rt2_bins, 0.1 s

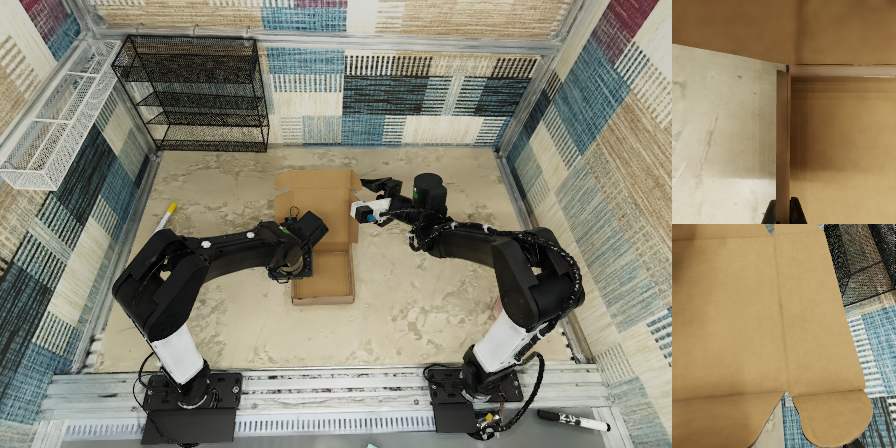R 408 -66 186, 60 77 -22, 47 -11 88, 52. L 272 103 43, 29 1 -96, 2 -100 0, 5. Camera -163 27 882, 57 -3 -82, -2 -100 3

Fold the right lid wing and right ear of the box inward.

0 124 131 123 133 131 127 110 128 128 128 128 128 128 254
